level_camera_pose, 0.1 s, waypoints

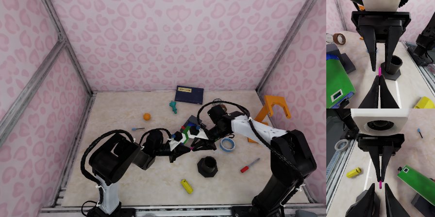R 142 754 378, -71 67 -20, -13 15 98, 21. L 113 773 373, 97 22 9, 13 -16 -98, 4. Camera 871, 0 78 63, 100 0 0
R536689344429567480487515598021 L528693343597522509513484402004

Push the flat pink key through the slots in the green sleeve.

R535688345427566480487515598021 L528693343597522510513484402000
